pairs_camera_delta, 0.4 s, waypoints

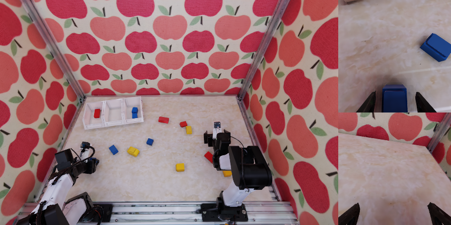R 266 112 947, 12 -48 87, 98 -8 -18, 94. L -409 256 878, 8 -1 100, 99 9 -8, 58. Camera 873, -1 -64 -77

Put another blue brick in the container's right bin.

R: position x=+0 y=+0 z=+0 | L: position x=-2 y=+1 z=+2 rotation rx=-0.6 ry=-0.7 rz=+0.0 grip=-3
